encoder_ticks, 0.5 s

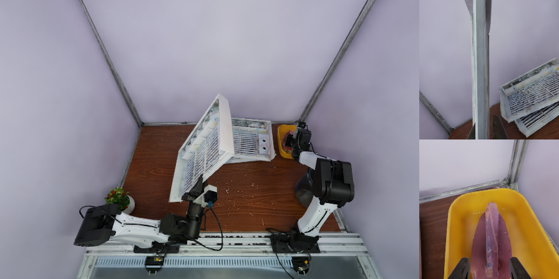R joints -11 107 63 17 7 3, 515 -420 128, 83 -28 -48, -31 -95 1, 41. L joints -87 63 21 81 -73 69, 169 91 316, 96 -20 18, -8 -86 -51, 11. Camera -112 53 891, 63 2 -78, 0 -100 -2
1927,3270,2760,2244,2128,2080,41,1055,2766,2291,2971,1216,2837,11

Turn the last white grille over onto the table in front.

1927,3270,2760,2243,2128,2080,40,972,2911,2241,2965,1171,2956,0
